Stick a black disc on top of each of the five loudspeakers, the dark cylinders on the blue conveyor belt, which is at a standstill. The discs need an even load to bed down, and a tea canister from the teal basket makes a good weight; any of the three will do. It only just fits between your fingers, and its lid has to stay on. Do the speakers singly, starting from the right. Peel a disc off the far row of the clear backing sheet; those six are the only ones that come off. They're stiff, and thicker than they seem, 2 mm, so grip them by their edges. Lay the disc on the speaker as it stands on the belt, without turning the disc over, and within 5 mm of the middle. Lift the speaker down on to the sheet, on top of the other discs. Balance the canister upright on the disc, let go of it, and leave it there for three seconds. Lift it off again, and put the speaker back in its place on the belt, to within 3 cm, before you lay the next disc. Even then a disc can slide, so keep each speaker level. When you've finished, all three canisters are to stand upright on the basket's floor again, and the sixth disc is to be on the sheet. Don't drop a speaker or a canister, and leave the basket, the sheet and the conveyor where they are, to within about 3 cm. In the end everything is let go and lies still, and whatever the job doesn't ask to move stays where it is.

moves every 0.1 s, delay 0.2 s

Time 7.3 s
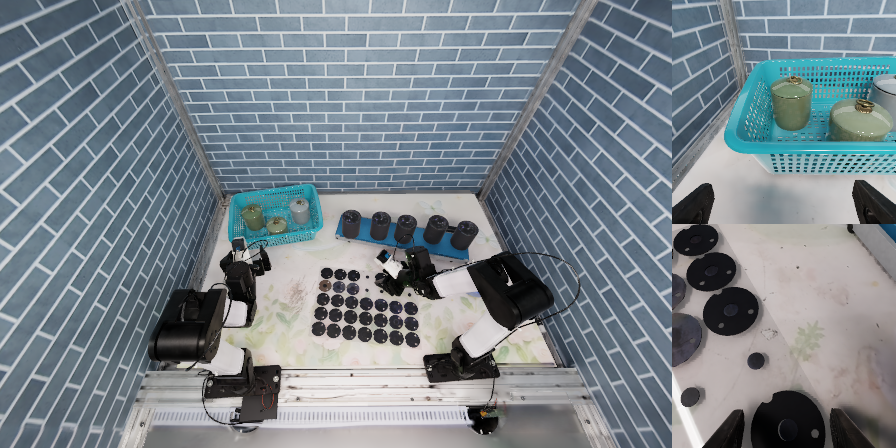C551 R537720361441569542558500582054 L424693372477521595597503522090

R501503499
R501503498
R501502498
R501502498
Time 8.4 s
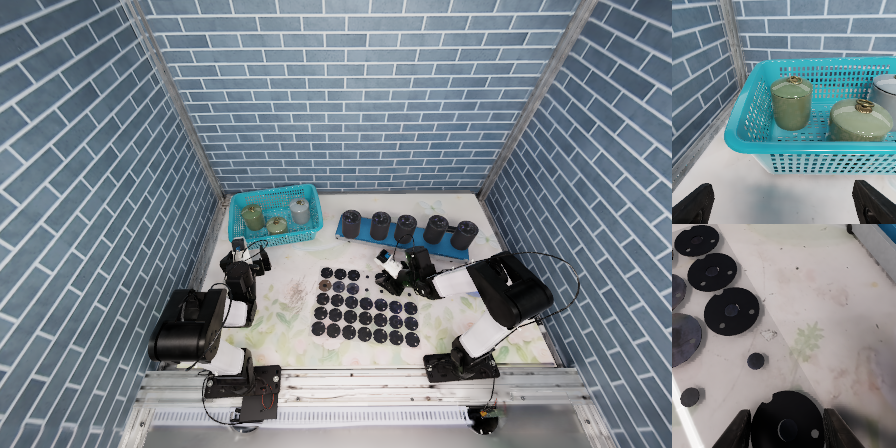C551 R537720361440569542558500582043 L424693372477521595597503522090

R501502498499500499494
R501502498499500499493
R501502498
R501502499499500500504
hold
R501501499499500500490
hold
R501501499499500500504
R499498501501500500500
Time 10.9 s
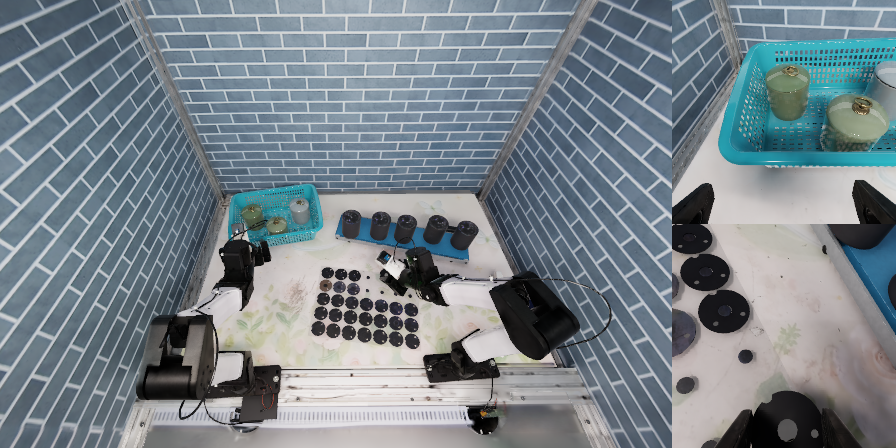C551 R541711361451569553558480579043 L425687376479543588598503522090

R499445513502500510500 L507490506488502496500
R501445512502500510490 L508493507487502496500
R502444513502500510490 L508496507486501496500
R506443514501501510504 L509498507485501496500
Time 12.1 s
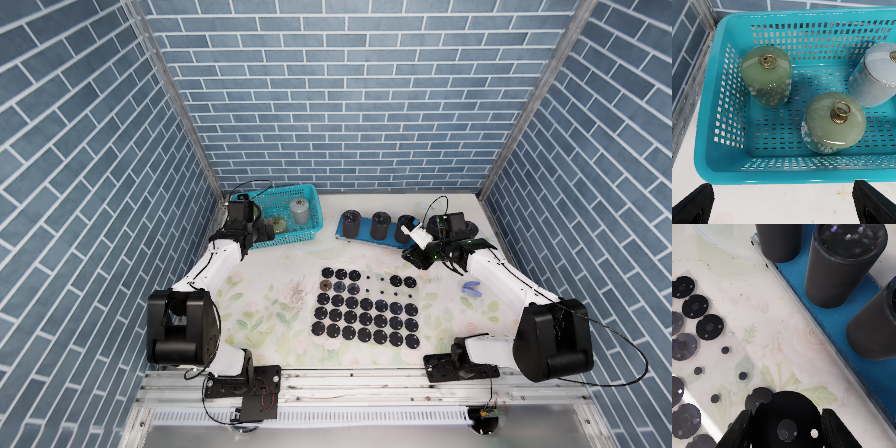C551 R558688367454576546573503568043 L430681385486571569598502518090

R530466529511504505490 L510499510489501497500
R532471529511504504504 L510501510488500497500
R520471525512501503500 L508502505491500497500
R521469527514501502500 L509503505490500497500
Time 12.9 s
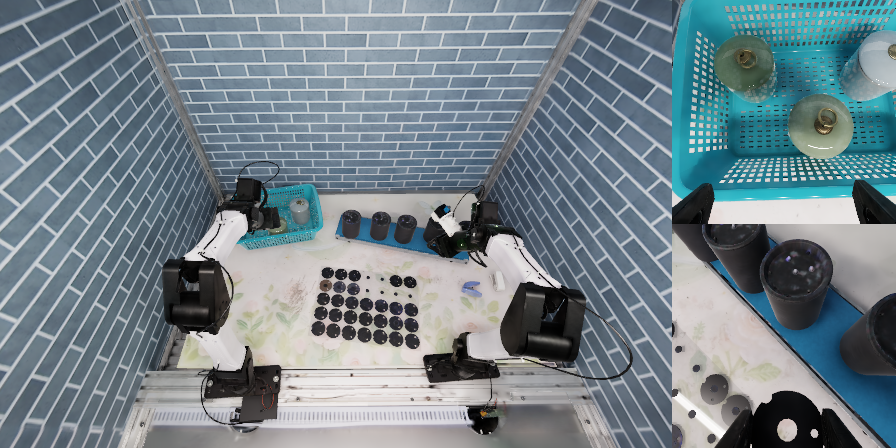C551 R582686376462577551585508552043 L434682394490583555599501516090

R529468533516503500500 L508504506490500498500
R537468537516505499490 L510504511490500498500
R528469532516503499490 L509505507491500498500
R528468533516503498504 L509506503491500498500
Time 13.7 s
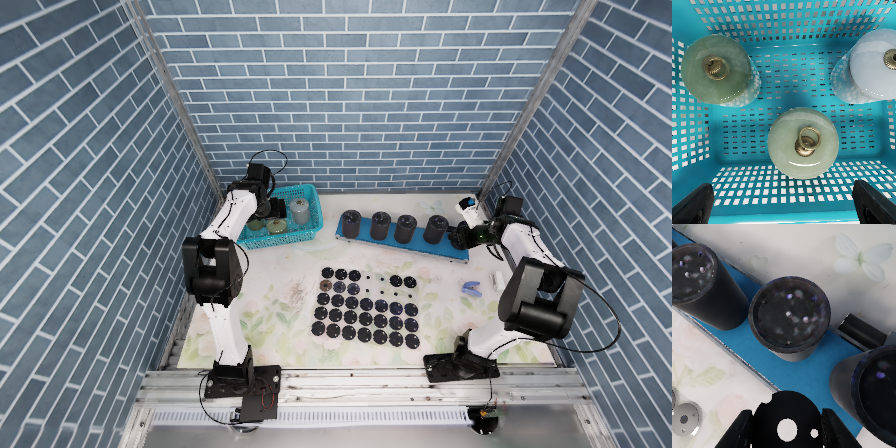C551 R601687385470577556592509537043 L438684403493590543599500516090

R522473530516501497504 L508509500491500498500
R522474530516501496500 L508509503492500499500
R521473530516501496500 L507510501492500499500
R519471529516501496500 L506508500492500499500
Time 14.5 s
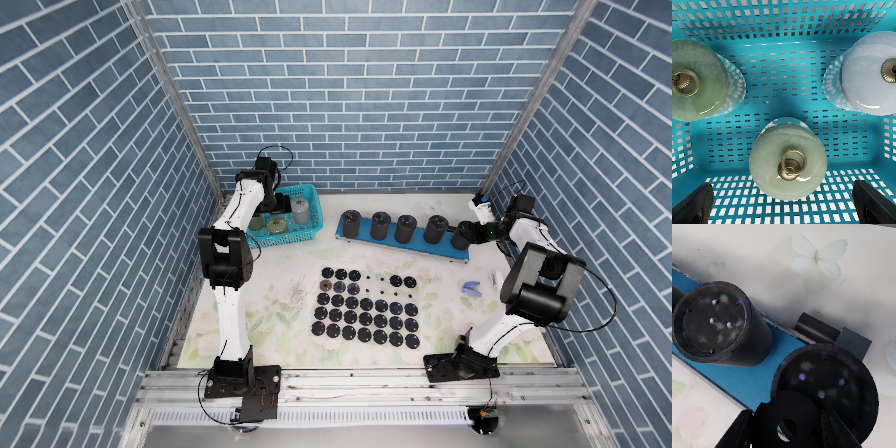C551 R611690389474577558595509531043 L441688407495594535599500515090

R509481521514499496500 L504512499496500500500
R509482520513499497490 L503510499496500500500
R507481518513499497490 L503506498
R507480517512499497504 L502504498
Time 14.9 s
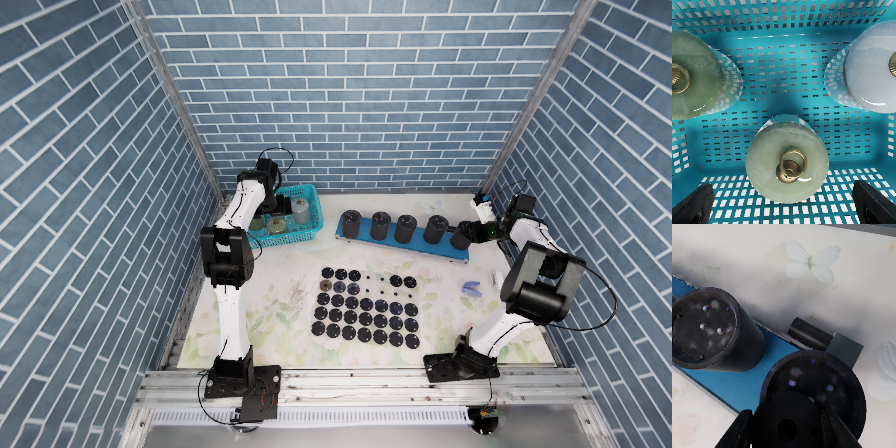C551 R612690391475576560595507531043 L442691407495595532599500514090

R506480516512499497500 L503501498
R506480516511499497500 L502501498
R506480516511499498490 L502501498
R505481514510499498490 L502502498
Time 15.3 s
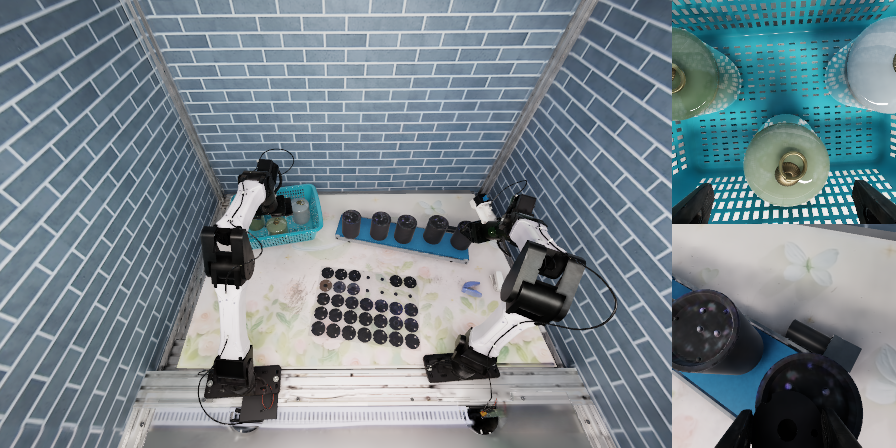C551 R612690391475575561595506531043 L442691407495595532599500514090

R504482513509499498504 L501502498
R503485510508499498500 L501501499
R502487508506499499500
R501490505504500499490
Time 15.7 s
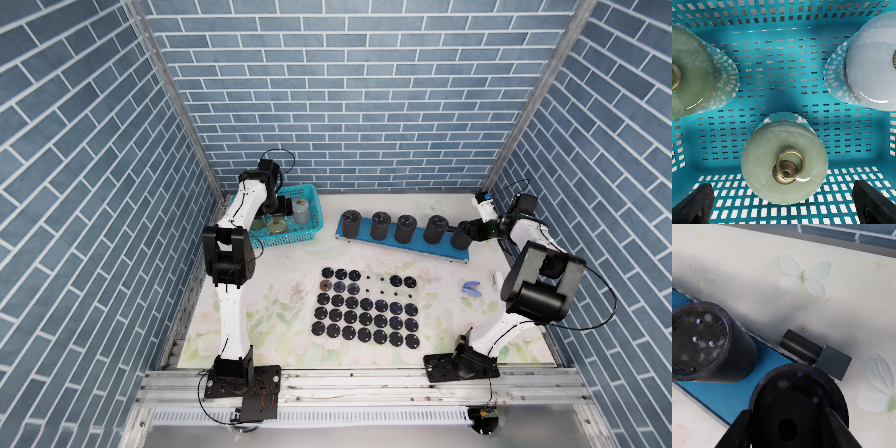C551 R613688394476572565595503532043 L442692407495595530599500515090

R501493502
R500495501501500499504
R500496500
R500496500
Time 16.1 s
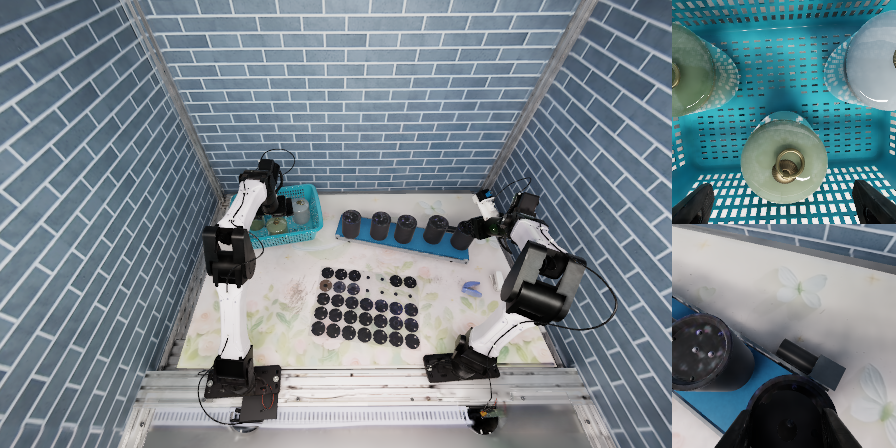C551 R613687395476570567595502532043 L442691407495595530599500515090

R499498499500500500490
R499499498
R499500498499500500504
R499500498
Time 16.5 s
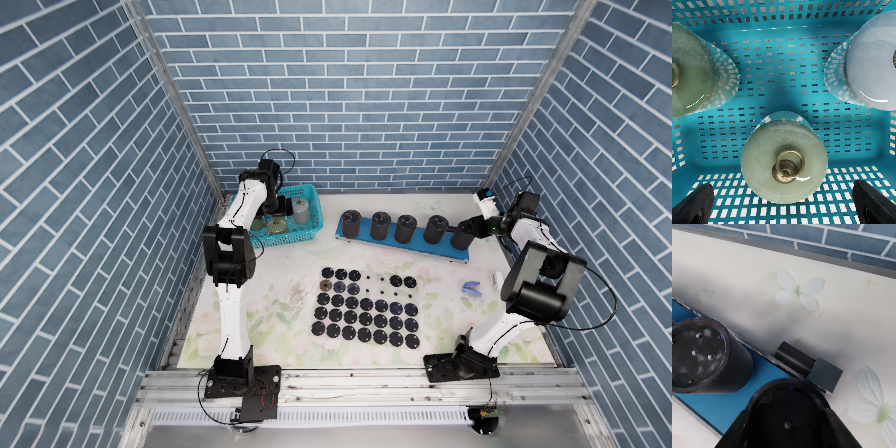C551 R614686396476569568595501532043 L442691407495595530599500515090

R499500498
R499501498499500500490
R500500499
R500500500500500500504
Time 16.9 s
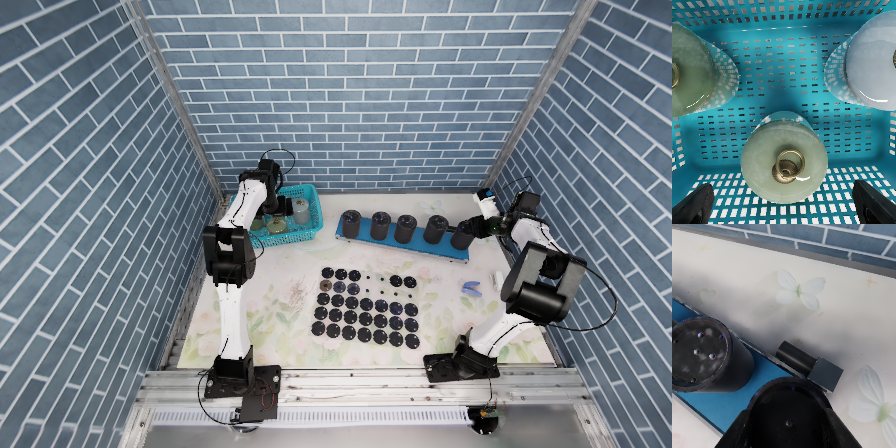C551 R614686395476570568595501532043 L442691407495595530599500515090

hold
hold
R501505501 L500505502
R502509501500500500490 L500508504
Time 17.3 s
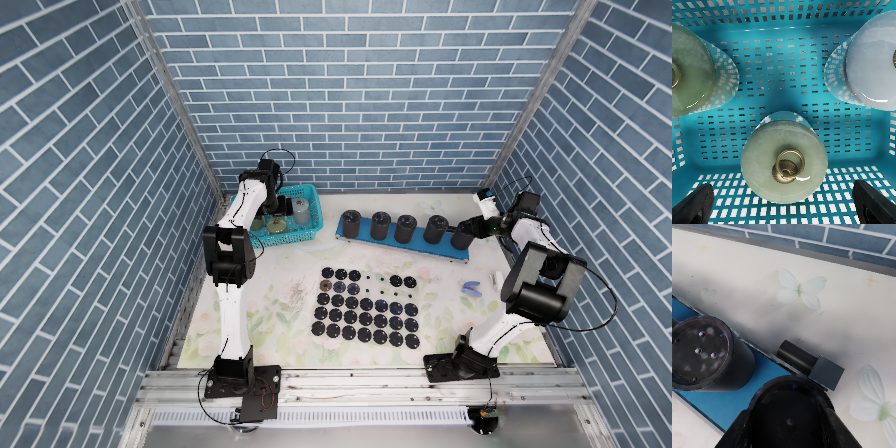C551 R613686395476570568595502532043 L442691407495595530599500515090

R502510501 L500509504
R502512501500500500504 L500512504
R502514500 L500512503
R501516499 L499513503
R501517499 L499514501
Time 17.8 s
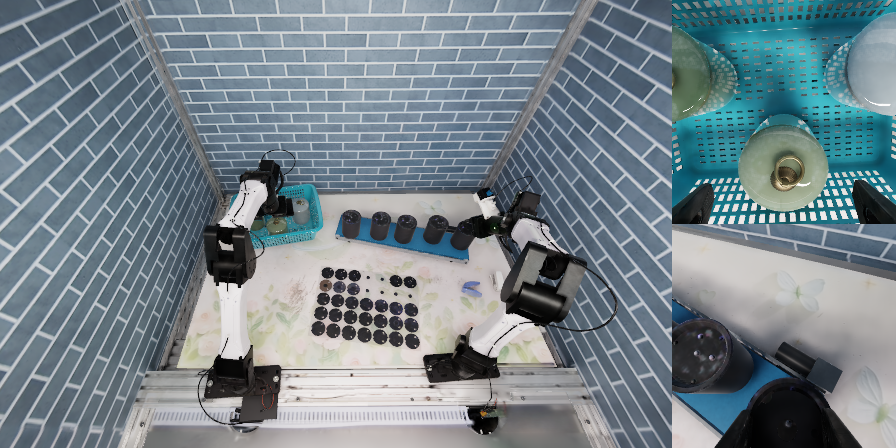C551 R614685396476569569595500532043 L442693408495595531599500515090

R501516499 L499515500
R501515499498500501490 L499515499
R501515498 L499514498
R501515498498500501504 L499511498
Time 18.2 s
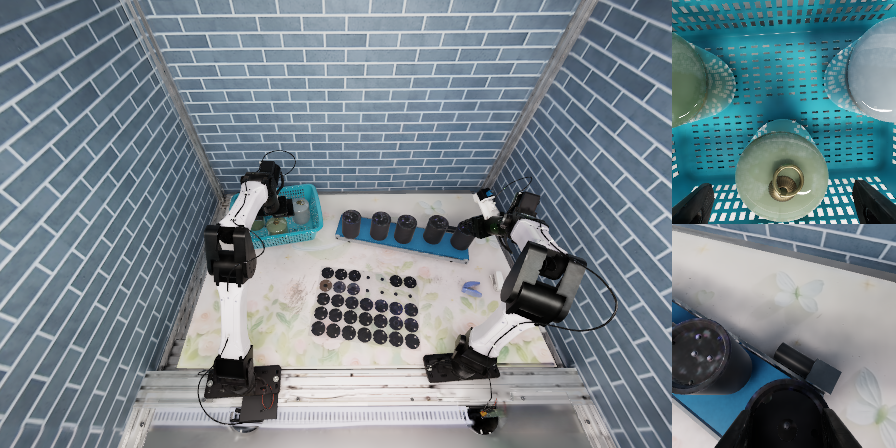C551 R614686396477569569595500532043 L442695409495595531599500515090

R501514498 L499508499
R501511499 L499507499
R500506500499500500490 L499507499
L499507498
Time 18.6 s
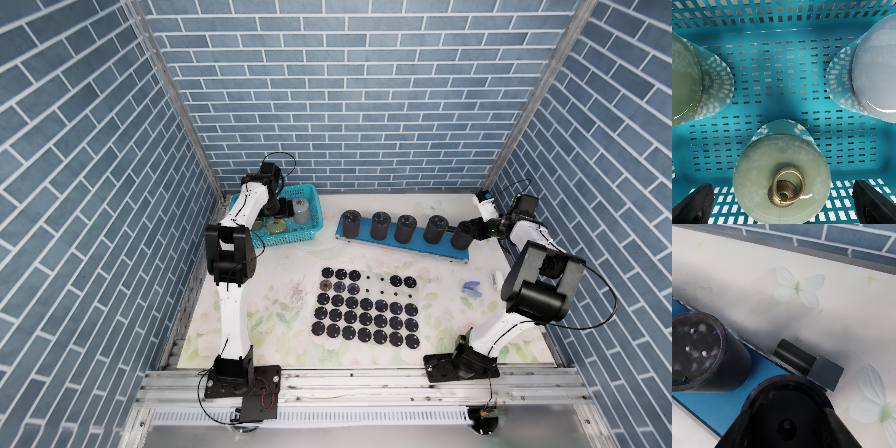C551 R614689395476570568595502532043 L442696409495595531599500515090

R500500500500500500504 L499507498
L499505498
hold
R499500500500500500490
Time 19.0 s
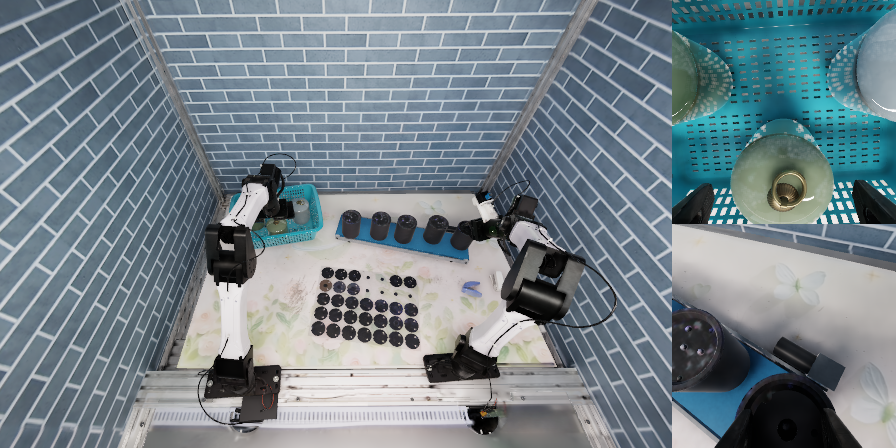C551 R614689395476570568595501532043 L442697408495595530599500515090

R499500500500500500504
hold
hold
R499500500500500500490
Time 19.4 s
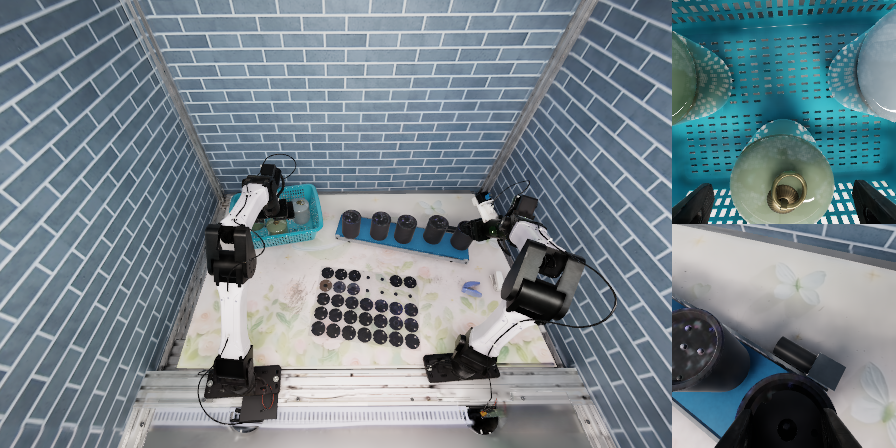C551 R614690395476570568595502532043 L442697408495595530599500515090

R500500500500500500540 L499507500
R500499500500500500540 L499513500
R500503500498500499526 L499519500
R500506500496500498500 L500518502
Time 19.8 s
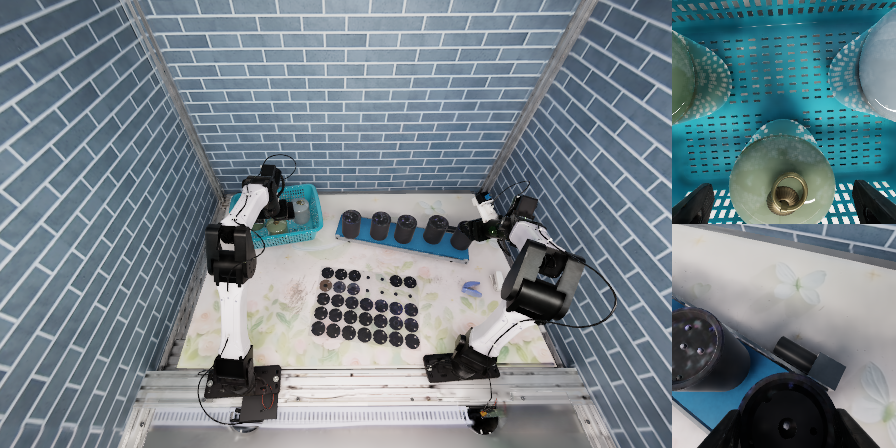C551 R614690395476570568595502532082 L442700408495596529599500515090

R500506500495500498500 L500512504
R502508500494500498500 L501509505503500499500
R501506501494500497500 L501507505503500500500
R501504502495500497500 L501508504
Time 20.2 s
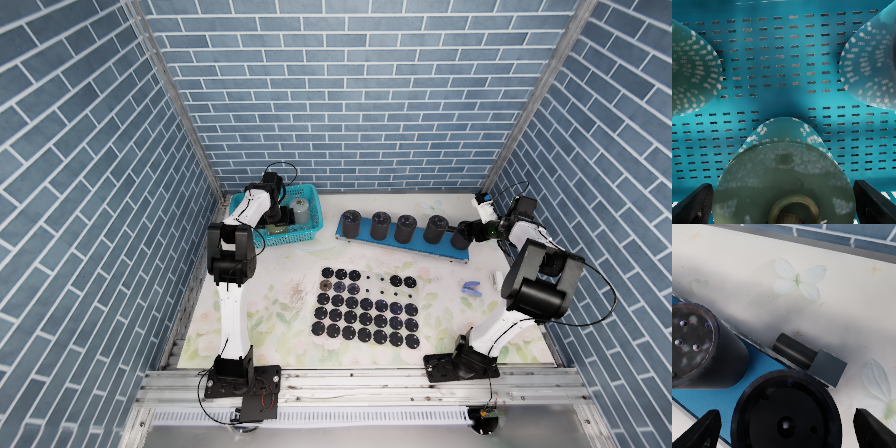C551 R614692395477572565595503531084 L442706407495596528599501515090

R501502501495500497500 L500505504
R501503501494500497500 L500504504
R502505501493500496500 L500505504
R501505501494500496500 L500505502
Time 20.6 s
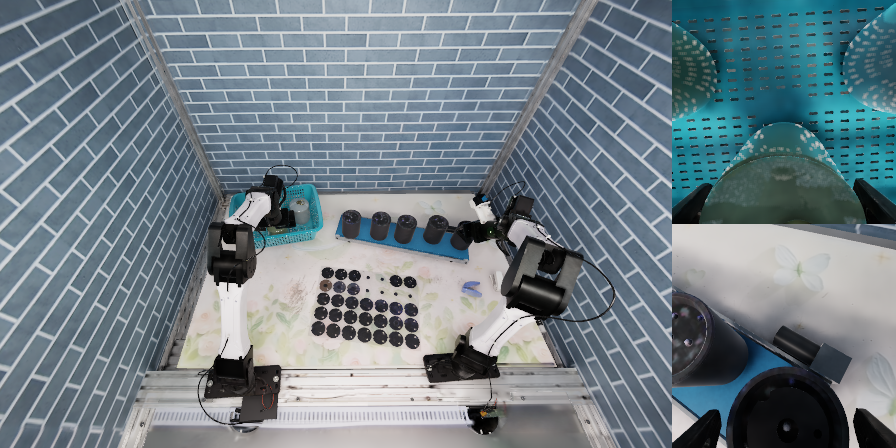C551 R614694395477575562595503531084 L442708407495595529599500515090

R501506500494500497500 L499503502
R501505500494500497500 L499502501
R502503501495500497500
R501500501496500497500
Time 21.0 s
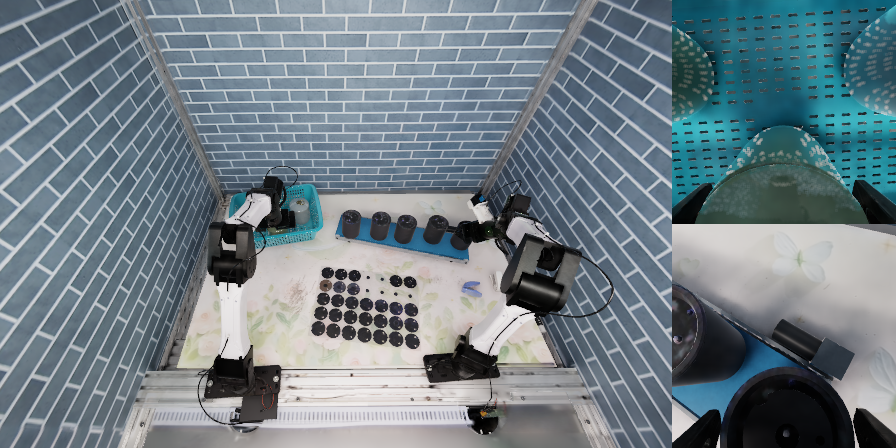C551 R614696395479578559595503531084 L442709408495595530599500515090

R501499500498500498500
R501498501
R501498501
R501498501
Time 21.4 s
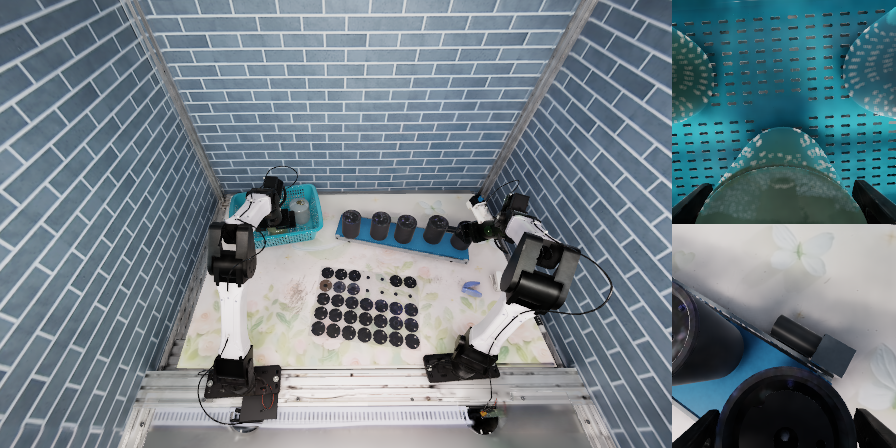C551 R614696395480580557595502531084 L442709408495595530599500515090

R501498501
hold
hold
hold
hold
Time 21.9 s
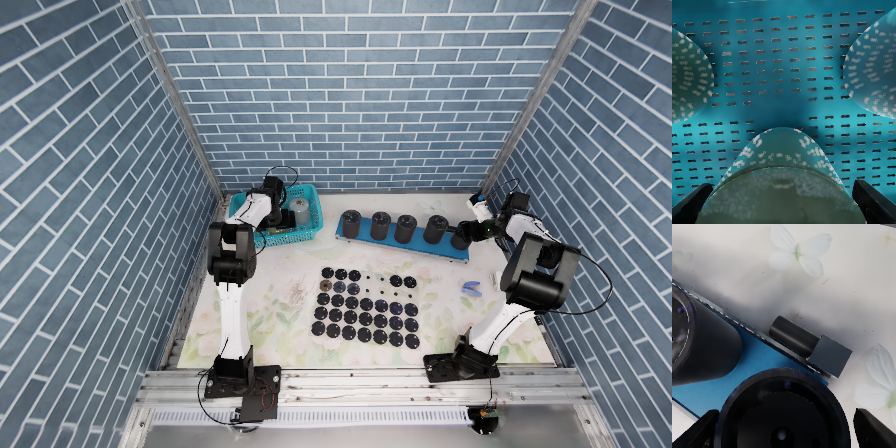C551 R615696395480580557595501531084 L442709408495595530599500515090

hold
hold
hold
R500499501500500500474 L500500500500500500476
R499499501500500500474 L500500500500500500476
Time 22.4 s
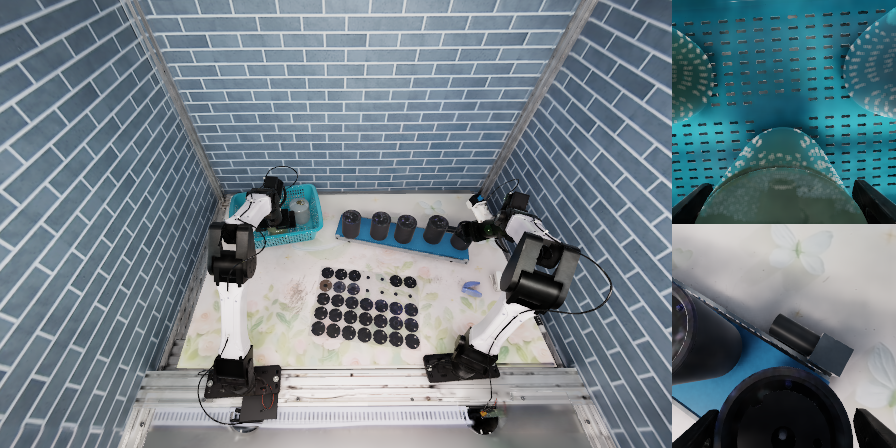C551 R615696395480580556595501531084 L442709408495595530599500515090

R499500500500500500486 L500500500500500500487
R500500500500500500490 L500500500500500500489
R500500500500500500490 L500500500500500500489
R500500500500500500490 L500500500500500500489
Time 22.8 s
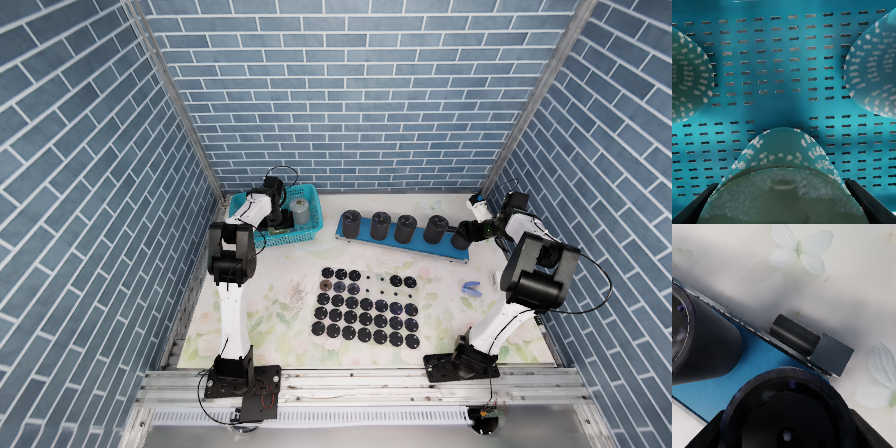C551 R615696395480581556595501531069 L442709408495595530599500515077

R500492500 L500492502502500500490
R500485500 L500485505504500499490
R497470497500499500490 L499467507506500499490
R495456495502498500490 L500449510509500499490
R486457484503494500490 L501438508509500499490
R477463472504490499490 L502429509510500499490
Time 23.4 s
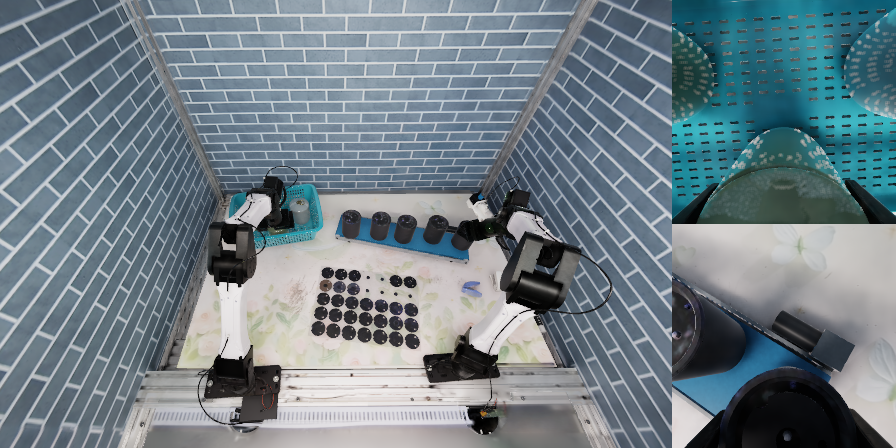C551 R614693394480582553595503531069 L442709407495595529599501515077

R470468463504488500490 L502426506510500499490
R464477461504486501490 L501427501509500499490
R461484462503486502490 L501429498508500499490
R459488463503486503490 L501430496507500499490
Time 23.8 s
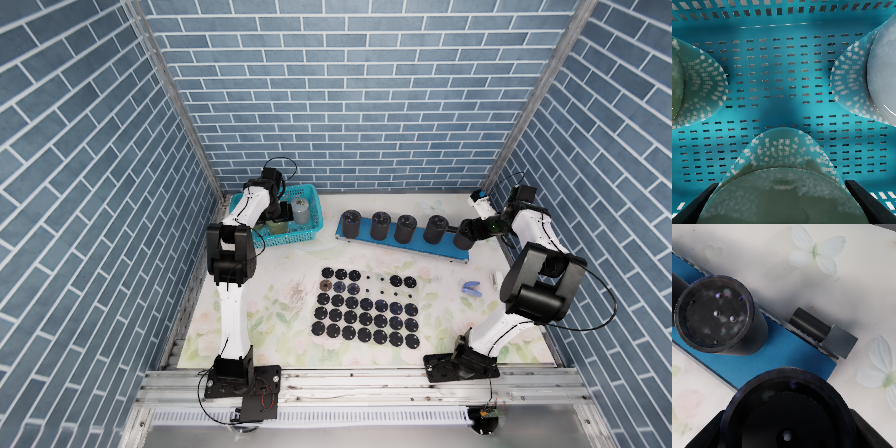C551 R609685385478583552592501539069 L442698409495595532599500515077

R469489474504489503490 L501439498508500499490
R468488477504490503490 L503443492507502499490
R465489478505491503490 L506448484505503499490
R458491473504490503490 L509441479505504499490
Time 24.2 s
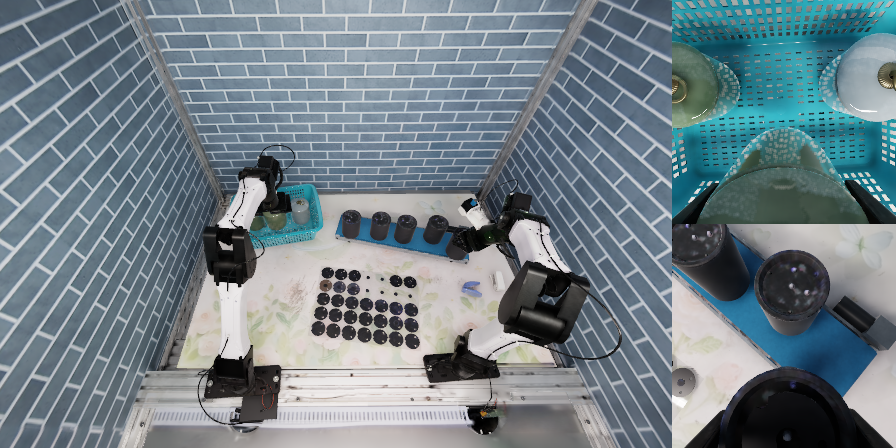C551 R600684376472583548588501548069 L442689409495594533599500515077

R467490478504492503490 L508439486509504499490
R468491481504493503490 L515440479510507498490
R466493482504494503490 L519447470510509498490
R458496478503493503490 L523455461508512498490
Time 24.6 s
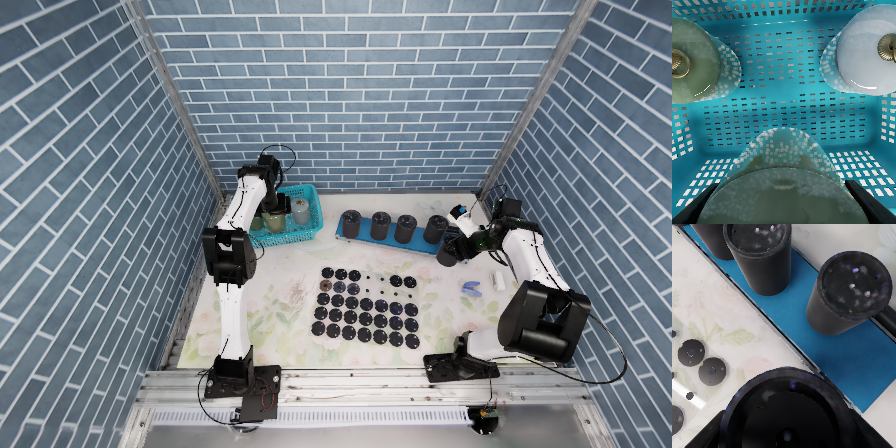C551 R590683369468583547583501556069 L444684403495596529599501513077

R469494484504496503490 L520462472508510498490
R472493485504498502490 L521465477509510497490
R471496484503498502490 L521468476510510497490
R465497481503497502490 L523471467508512497490
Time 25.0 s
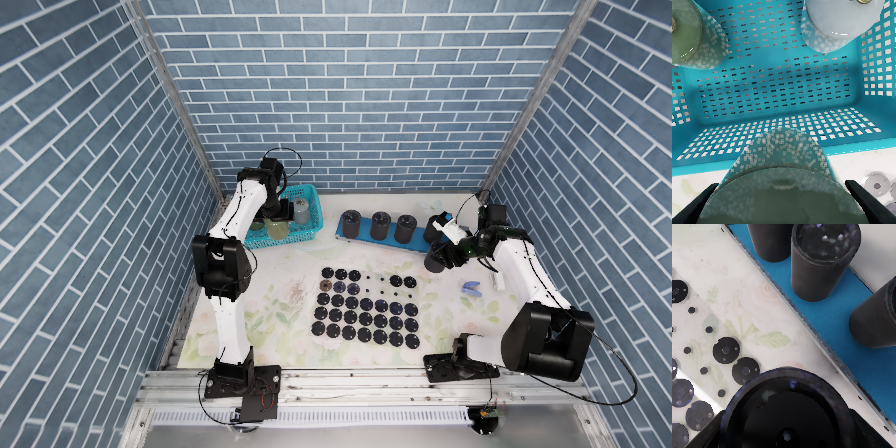C551 R578683363463582544578502563069 L449680391498596527600501504077

R473495487503498502490 L520468475509510497490
R475495488503500502490 L521465477510511497490
R473496488503500502490 L521468475510511497490
R466497483503498502490 L523472466508512497490
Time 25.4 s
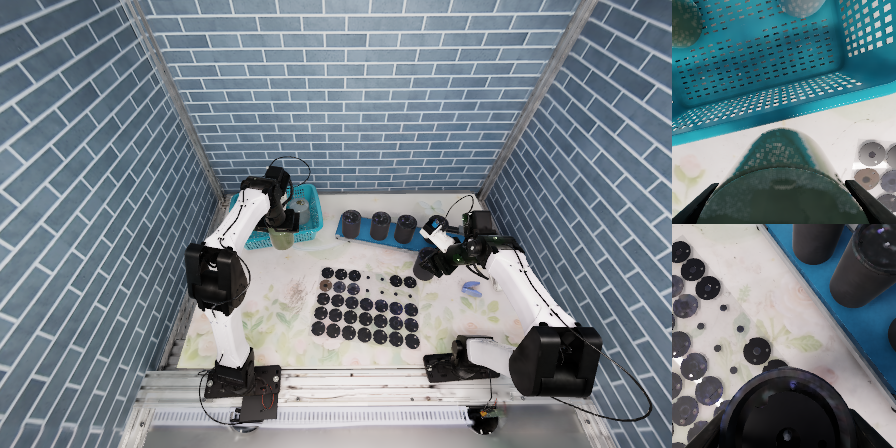C551 R568683357460582540573502568069 L455679381500597526600501494077

R475495488504500502490 L519473474508510497490
R476495491504501502490 L519472475508509496490
R473495491504501502490 L520475473507510496490
R466496487504499502490 L523477465506511496490
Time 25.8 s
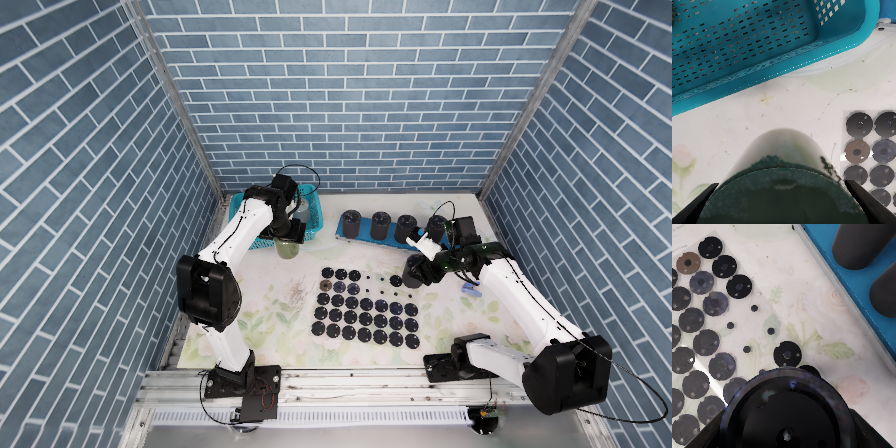C551 R558684350458583537569502573069 L460678371503597526599502484077

R475495491505500503490 L520477472507510496490
R476494493505502504490 L519477471507509496490
R474494493505502504490 L518479469507509496490
R465494489505499504490 L521480463506510496490
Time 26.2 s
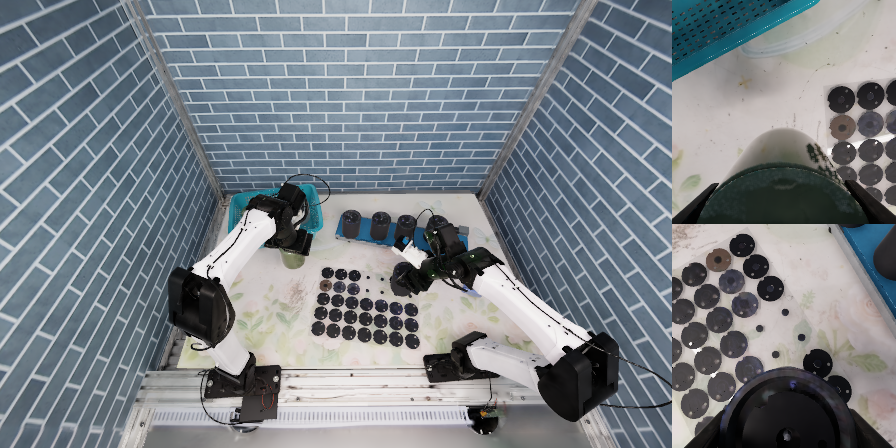C551 R548685344457584534564502577069 L466677361505597525597501474077

R473493494505501504490 L517479472506508496490
R477495497505503504490 L517479473506508496490
R476498498505503504490 L516483469506507496490
R471501495504501504490 L518485462505508496490
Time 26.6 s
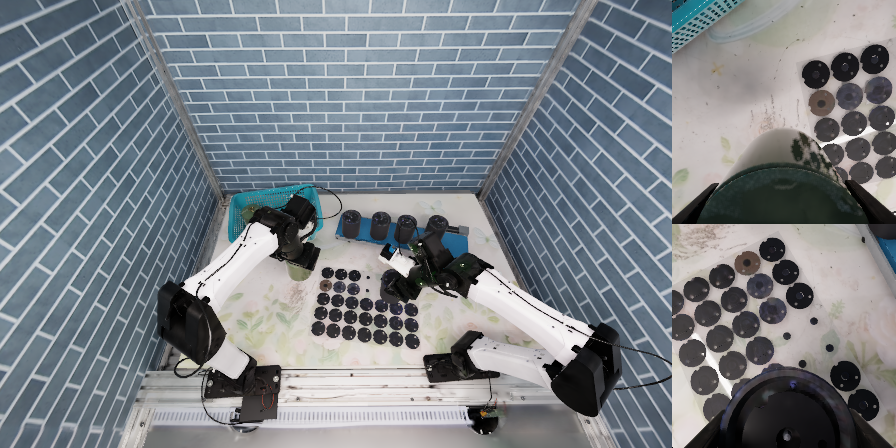C551 R539685338455584531559501581069 L472677350509597524593501463077

R477500498504502505490 L515484470505506495490
R482500502504503505490 L513482475506505495490
R486500504504504506490 L512484477505504496490
R485500504504503506490 L511486476505504496490
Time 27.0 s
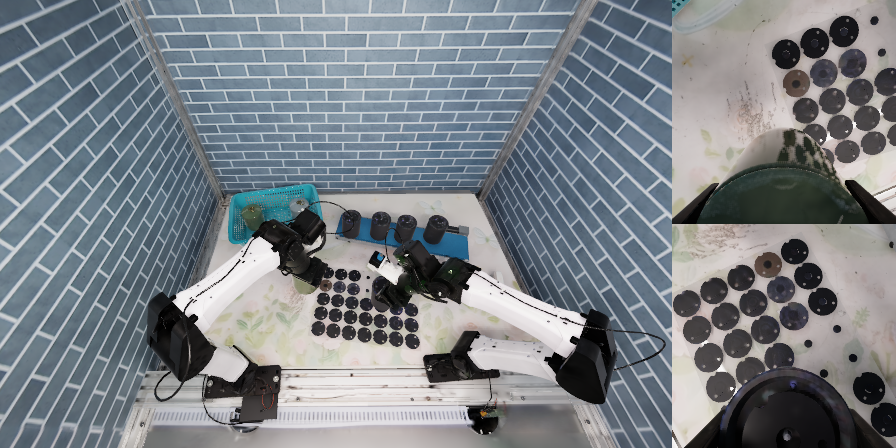C551 R532688334455584530556501583069 L477677340511597523589501454077

R487500504504503506490 L510485479504504496490
R488501505504503505490 L506485484504502496490
R488502505504503505490 L504484488505500496490
R489504505504502505490 L503485489505500496490
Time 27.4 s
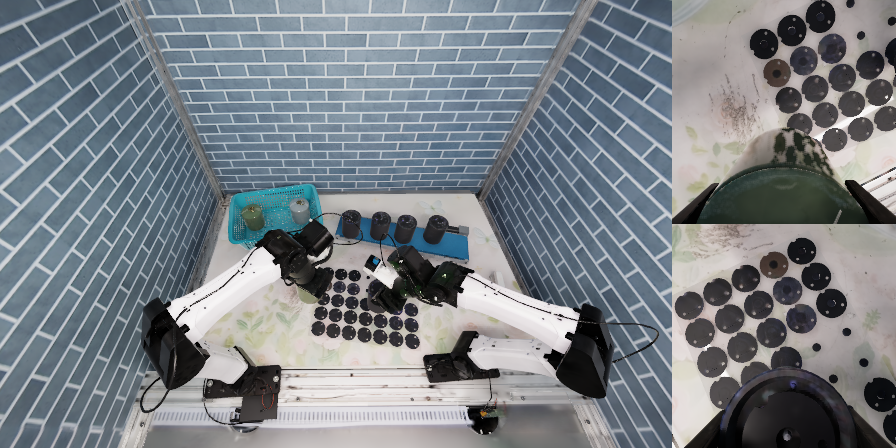C551 R529690333455584529555501583069 L481677333513597523586501448077

R490503506504502506490 L502485491504500496490
R492501507505503506490 L500485495504499496490
R492500507505503506490 L499485497504499496490
R492500507505503506490 L498485498504499496490
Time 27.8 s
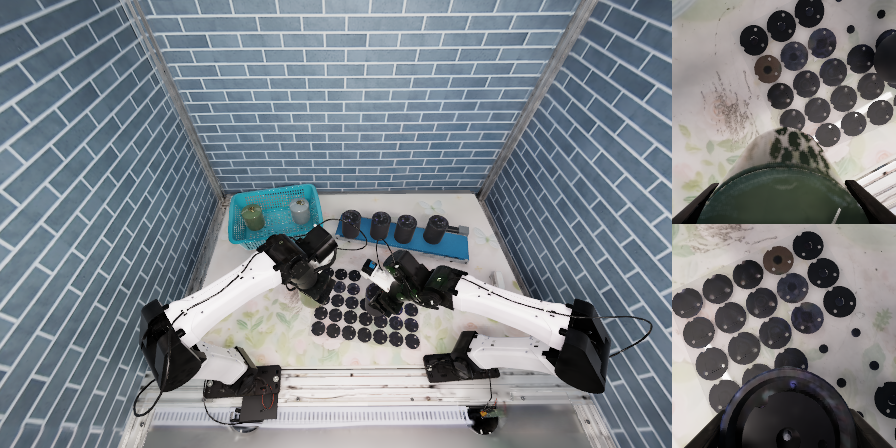C551 R528694332455585529555501584069 L483677330513597523585501447077

R493500507504503506490 L498485498504499496490
R493498508504503506490 L498485498504499496490
R493495508504502506490 L498485498504499496490
R494493508504502506490 L499487499504500496490
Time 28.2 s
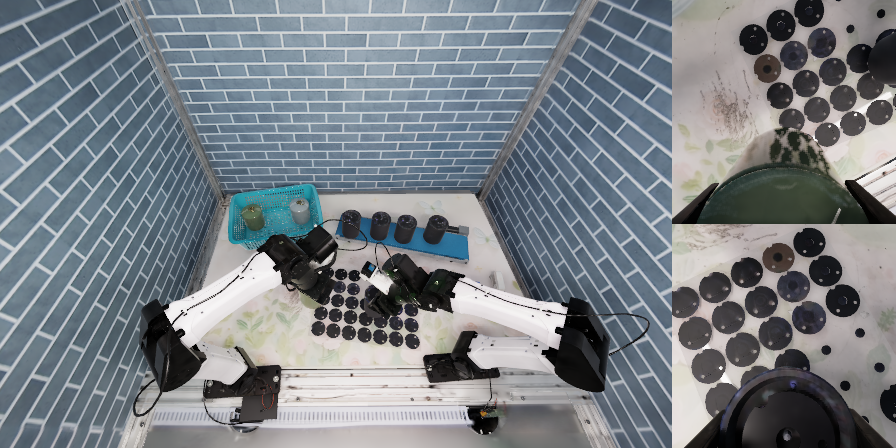C551 R528696332455584529555500584069 L483677330513596523585501448077

R494493507504502506490 L500492500503500498490
R495493507504502505490 L501496501
R496493507504502505490 L502499502
R496493506503502504490 L502499502
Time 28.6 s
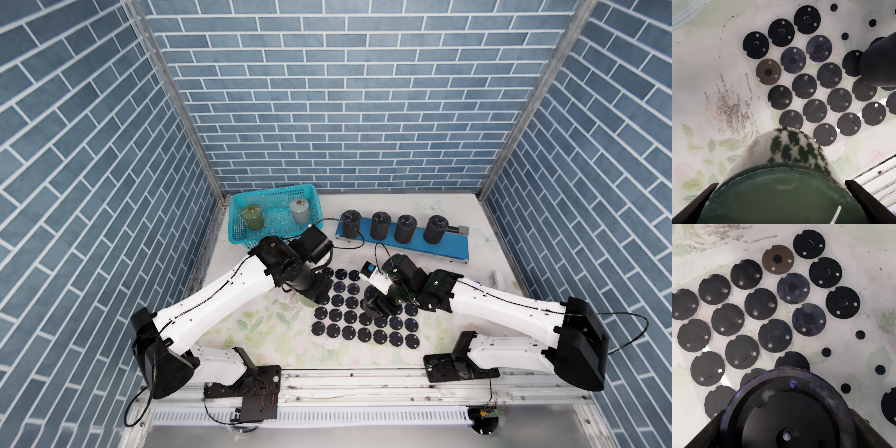C551 R527696332454584530555500584069 L482674329516595526585500448077

R497494505502502504490 L502499502
R498494503502502503490 L502499502
R499496502 L502499502
R500498501 L502499502
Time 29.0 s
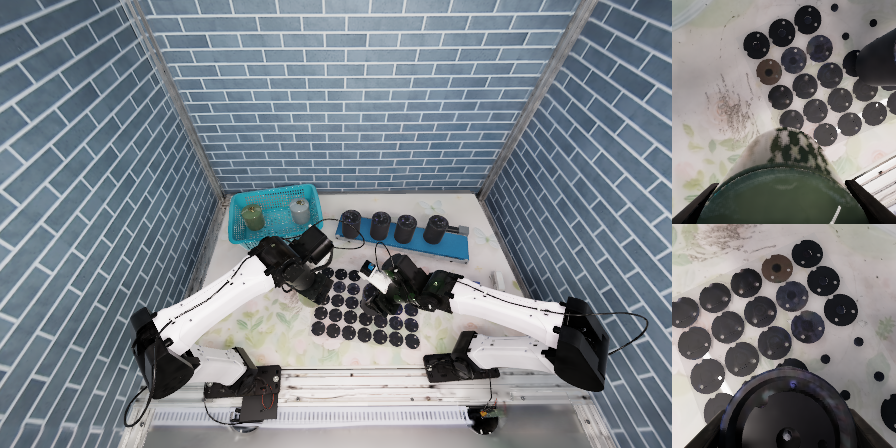C551 R526695333452581532556500583069 L482674329516595526585501448077

L502499502
L502499502
L502499501
hold
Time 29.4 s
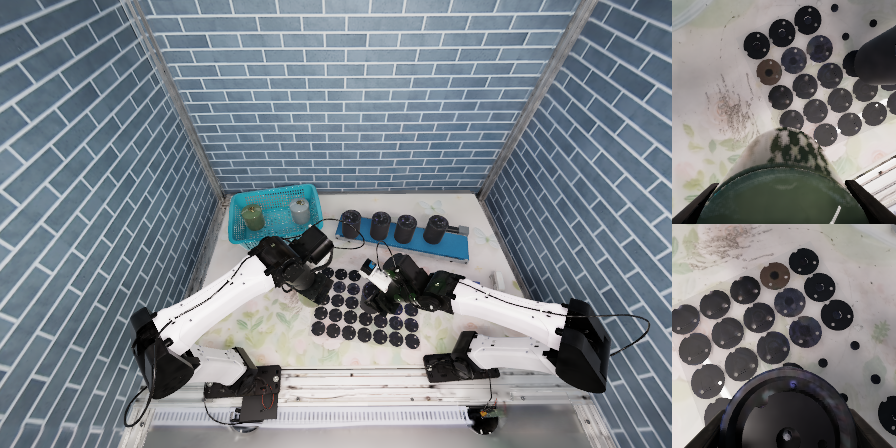C551 R526694334451580533557500582069 L482673329516595527585500448077

hold
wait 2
R501505499
R500509499
R500512499
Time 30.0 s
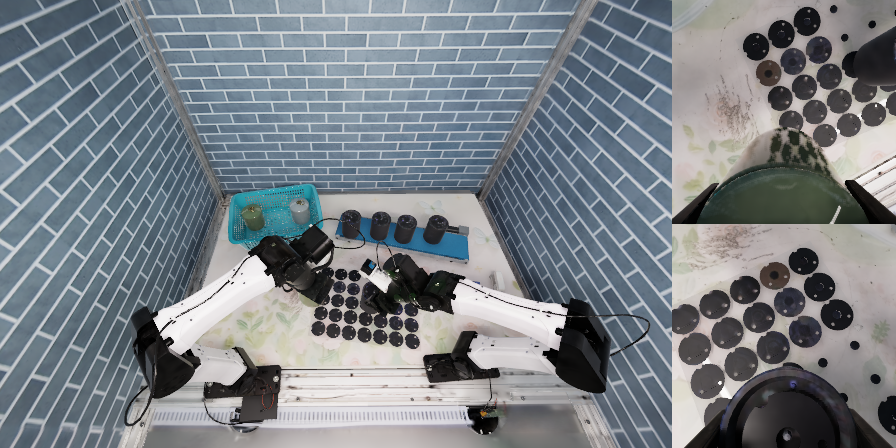C551 R526695334451581533557500582069 L482673330516595527585500448077

R499512501
R497507502
R497507502
R497507502
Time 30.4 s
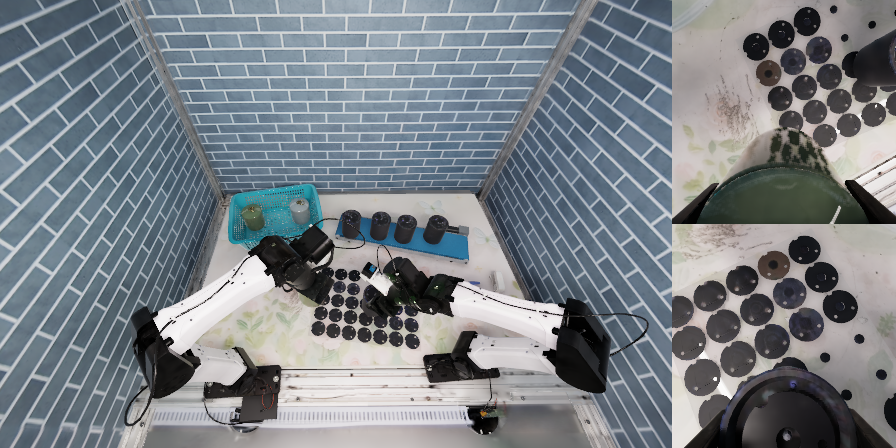C551 R527699333452581533557500582069 L482673330516595527585500448077

R497509502
R498509501
R498509501
R498505502
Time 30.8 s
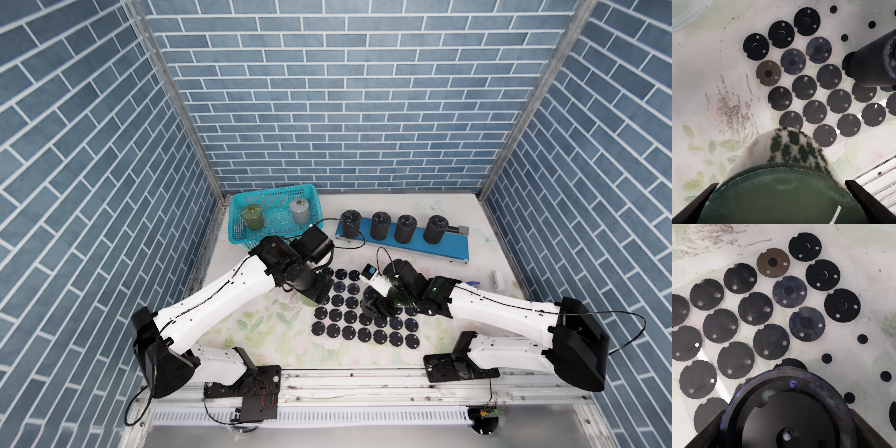C551 R527701333452581533557500582069 L482673330516595527585500448077

R497503502
R497502502
R498501501
R499502501
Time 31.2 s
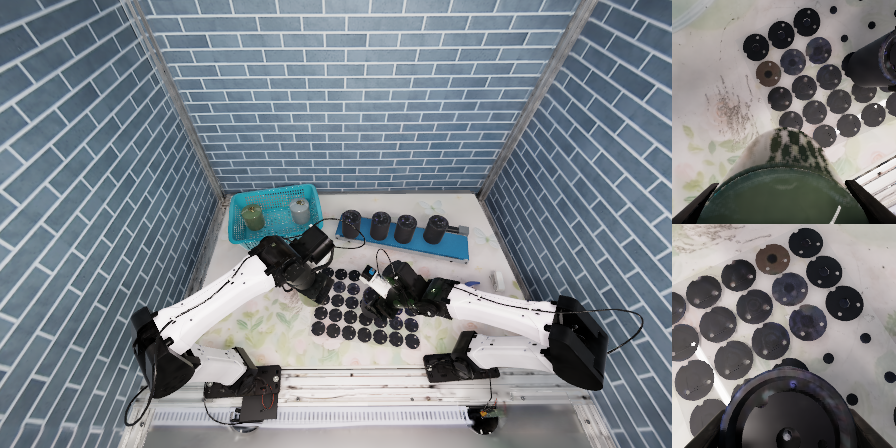C551 R526702333451581533557500582069 L482673330516595527585500448077

R499502500
R499502500
hold
hold
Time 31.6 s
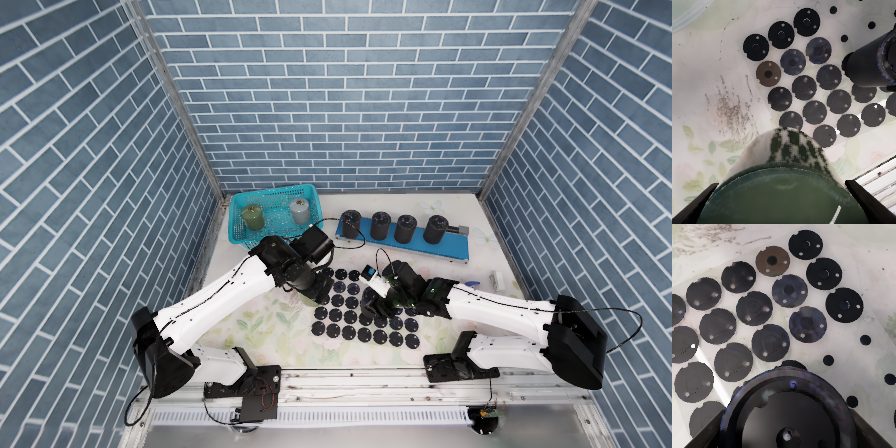C551 R526702334451581534557500582069 L482673330516595527585500448077

hold
hold
R500501499500499500518
R500501499500500500518
